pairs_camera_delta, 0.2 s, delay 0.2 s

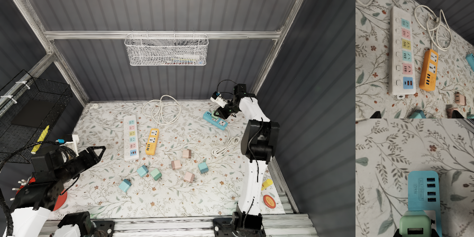R 230 -31 918, -46 20 87, 66 -58 48, 26. L -332 139 645, 28 -28 92, 80 -46 -39, 67. Camera 793, 0 -63 -77

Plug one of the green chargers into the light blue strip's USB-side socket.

R: position x=+1 y=+2 z=+3 rotation rx=+0.5 ry=-0.5 rz=+0.1 grip=-15 | L: position x=+0 y=+0 z=+0 rotation rx=+0.1 ry=-0.1 rz=+0.0 grip=+1
